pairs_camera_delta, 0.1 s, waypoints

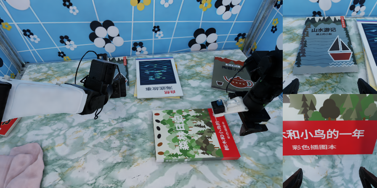R 321 87 570, -5 65 76, -3 -76 65, 93. L -126 -35 658, -4 -22 97, 100 -6 3, 93. Camera 542, -3 -65 -76

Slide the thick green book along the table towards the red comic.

R: position x=-9 y=+15 z=+15 rotation rx=-1.6 ry=+0.0 rz=+0.4 grip=+1 | L: position x=-4 y=+2 z=+0 rotation rx=-0.6 ry=-0.3 rz=+0.2
